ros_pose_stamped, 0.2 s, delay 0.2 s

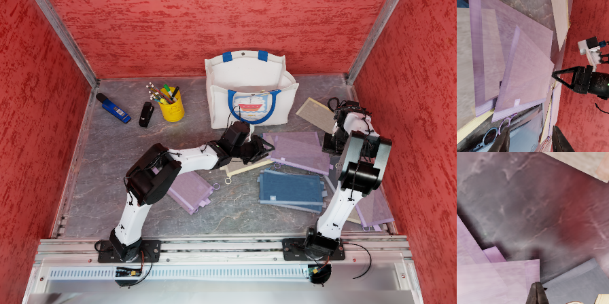R 346 -422 23, 0 -1 -100, -28 -96 1, 0. L 336 -173 79, 22 -84 -50, 11 -49 87, 37. Camera -142 -30 982, 47 0 -88, -1 -100 -1
right_pose: {position: {x: 0.3462, y: -0.4217, z: 0.0228}, orientation: {x: 0.990, y: -0.143, z: -0.001, w: 0.005}}
right_gripper: {position: 0.0000}
left_pose: {position: {x: 0.3357, y: -0.1732, z: 0.0790}, orientation: {x: 0.860, y: 0.104, z: 0.068, w: 0.495}}
left_gripper: {position: 0.0371}

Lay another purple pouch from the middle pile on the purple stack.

right_pose: {position: {x: 0.3430, y: -0.4206, z: 0.0113}, orientation: {x: 0.990, y: -0.142, z: 0.004, w: 0.005}}
left_pose: {position: {x: 0.3352, y: -0.1740, z: 0.0721}, orientation: {x: 0.863, y: 0.108, z: 0.061, w: 0.490}}
left_gripper: {position: 0.0380}
